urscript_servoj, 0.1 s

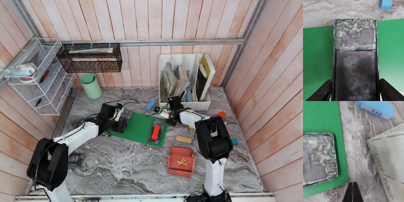R joints 13 115 73 -16 -4 -52, 467 -191 40, 50 18 -85, 81 -46 38, 0. L joints -24 109 73 -20 1 2, 430 107 78, 50 -25 -83, -45 -89 0, 75. Camera -77 -55 889, 63 -4 -78, -9 -100 -2
servoj([0.2196, 2.0013, 1.2710, -0.2749, -0.0666, -0.9108]) # right
rq_move(255) # right
servoj([-0.4240, 1.8953, 1.2726, -0.3552, 0.0233, 0.0361]) # left
rq_move(41) # left

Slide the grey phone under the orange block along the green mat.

servoj([0.1968, 2.0456, 1.3369, -0.2662, -0.1414, -1.0407]) # right
rq_move(92) # left
